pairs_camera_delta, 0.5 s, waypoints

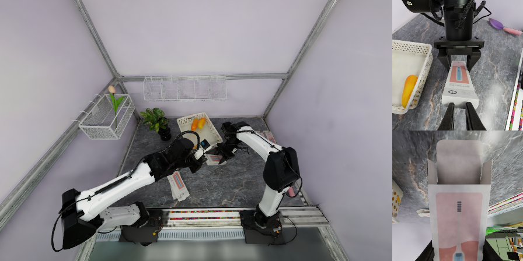R 126 170 710, -46 76 46, 49 65 -58, 47. L 38 139 597, 69 10 72, 49 66 -56, 12. Camera 791, 0 -64 -77

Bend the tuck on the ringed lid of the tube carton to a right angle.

R: position x=-2 y=+0 z=-2 rotation rx=-0.3 ry=-0.6 rz=+0.6 grip=-11 | L: position x=+1 y=+2 z=+3 rotation rx=-0.3 ry=-0.4 rz=+0.3 grip=-1
